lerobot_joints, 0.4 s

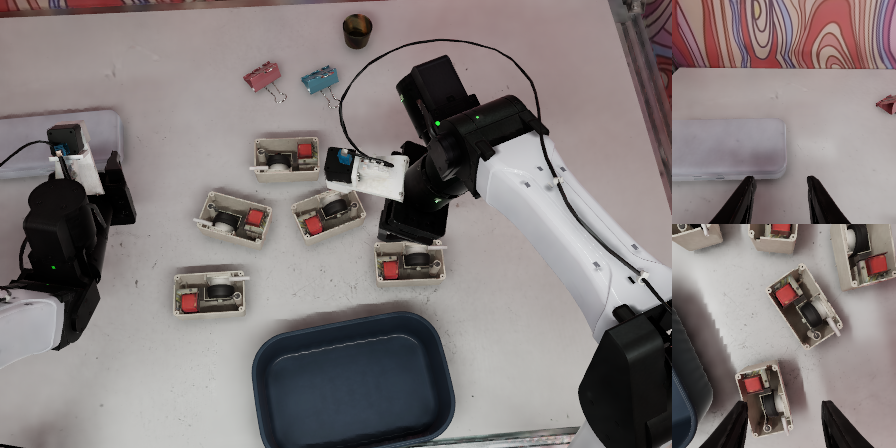R joints 25 105 88 -62 -16 -54, 330 -99 129, 6 33 -94, 98 -18 0, 52. L joints -9 91 28 42 -14 -4, 409 280 98, 92 9 -37, 10 -99 0, 36. Camera 10 -15 878, 38 -2 -93, 1 -100 2
{"right_j1.pos": 25.4, "right_j2.pos": 105.1, "right_j3.pos": 87.8, "right_j4.pos": -61.7, "right_j5.pos": -16.1, "right_j6.pos": -53.5, "right_grip.pos": 56, "left_j1.pos": -8.5, "left_j2.pos": 91.3, "left_j3.pos": 27.5, "left_j4.pos": 41.7, "left_j5.pos": -14.0, "left_j6.pos": -3.6, "left_grip.pos": 38}

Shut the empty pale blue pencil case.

{"right_j1.pos": 25.4, "right_j2.pos": 105.1, "right_j3.pos": 87.8, "right_j4.pos": -61.7, "right_j5.pos": -16.1, "right_j6.pos": -53.5, "right_grip.pos": 57, "left_j1.pos": -6.7, "left_j2.pos": 83.0, "left_j3.pos": 28.4, "left_j4.pos": 26.2, "left_j5.pos": -12.9, "left_j6.pos": -4.6, "left_grip.pos": 39}
